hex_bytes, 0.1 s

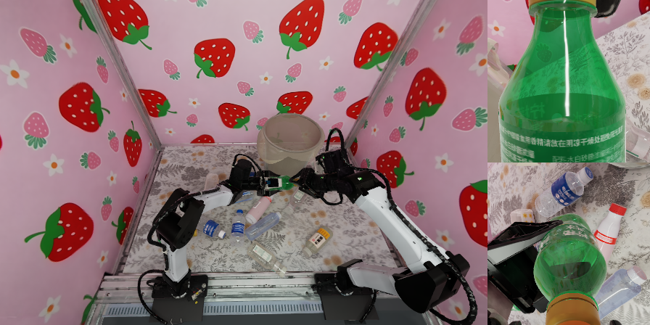R 195 623 409, -54 72 43, 72 66 -20, 56. L 141 695 461, 95 25 17, 1 53 -85, 57. Camera 883, -1 77 64, 100 1 0

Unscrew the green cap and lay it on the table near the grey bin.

80080080080080080067E80080080080080080076B
